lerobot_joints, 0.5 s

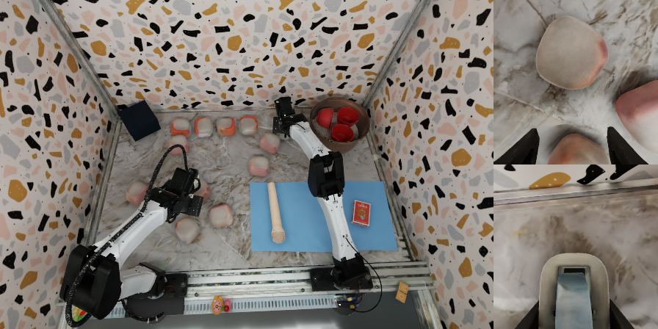R joints 15 154 137 -39 14 17, 628 -180 30, 58 -10 -81, -13 -99 3, 55. L joints -25 76 46 -40 -4 -8, 259 197 84, 34 -9 -94, -27 -96 0, 60. Camera -89 21 978, 49 -3 -87, -4 -100 1
{"right_j1.pos": 14.7, "right_j2.pos": 153.9, "right_j3.pos": 136.5, "right_j4.pos": -39.3, "right_j5.pos": 14.0, "right_j6.pos": 17.5, "right_grip.pos": 58, "left_j1.pos": -24.8, "left_j2.pos": 75.6, "left_j3.pos": 45.6, "left_j4.pos": -39.6, "left_j5.pos": -3.5, "left_j6.pos": -8.2, "left_grip.pos": 64}

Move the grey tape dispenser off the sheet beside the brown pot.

{"right_j1.pos": 14.6, "right_j2.pos": 155.5, "right_j3.pos": 137.4, "right_j4.pos": -34.1, "right_j5.pos": 14.1, "right_j6.pos": 16.6, "right_grip.pos": 48, "left_j1.pos": -24.8, "left_j2.pos": 75.6, "left_j3.pos": 45.6, "left_j4.pos": -39.6, "left_j5.pos": -3.5, "left_j6.pos": -8.2, "left_grip.pos": 64}
